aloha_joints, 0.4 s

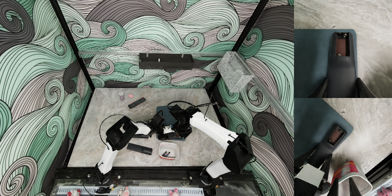R joints 34 91 73 -74 1 84, 221 -156 134, -1 -4 -100, -76 -65 3, 18. L joints -47 122 68 2 30 33, 266 -113 18, -1 -74 -67, -100 1 0, 45. Camera -119 64 901, 64 -1 -77, 1 -100 2
[-0.820, 2.127, 1.183, 0.041, 0.522, 0.570, 0.47, 0.599, 1.584, 1.273, -1.292, 0.023, 1.470, 0.19]

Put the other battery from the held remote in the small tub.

[-0.820, 2.126, 1.182, 0.043, 0.522, 0.570, 0.43, 0.574, 1.616, 1.326, -1.297, -0.019, 1.395, 0.19]
